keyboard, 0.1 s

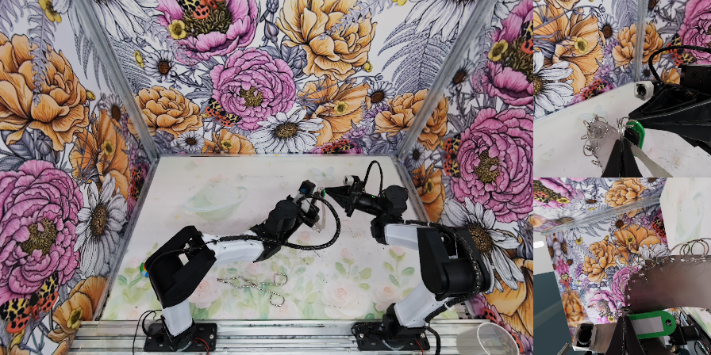R 195 651 499, -93 -6 36, -14 97 -22, 1. L 152 658 484, 65 8 76, 76 -1 -65, 2. Camera 886, 0 76 65, 100 0 0

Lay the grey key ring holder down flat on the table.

R> x1 L> i1 l1 x2
